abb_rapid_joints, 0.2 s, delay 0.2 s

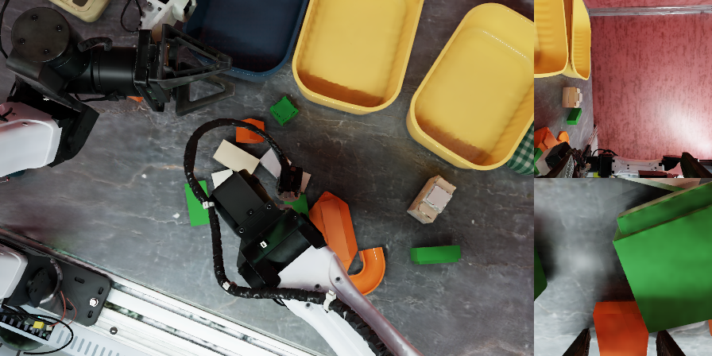R joints 61 111 72 -51 -1 50, 164 -3 15, 0 -1 -100, 20 -98 1, 48. L joints -1 93 30 64 69 -92, 326 135 195, 32 -95 0, 1 1 100, 81. Camera 154 22 743, 14 4 -99, 36 -93 2
T_ROB_R: MoveAbsJ [61.3,110.8,72.3,-51.3,-0.7,49.8], vmax, fine, tool0;
T_ROB_R: g_MoveTo 47.7;
T_ROB_L: MoveAbsJ [-1.5,92.7,30.3,64.4,69.5,-92.5], vmax, fine, tool0;
T_ROB_L: g_MoveTo 81.2;

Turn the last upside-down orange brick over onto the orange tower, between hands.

T_ROB_R: MoveAbsJ [61.4,110.8,72.5,-51.4,-0.7,49.9], vmax, fine, tool0;
T_ROB_R: g_MoveTo 5.2;
T_ROB_L: g_MoveTo 82.2;
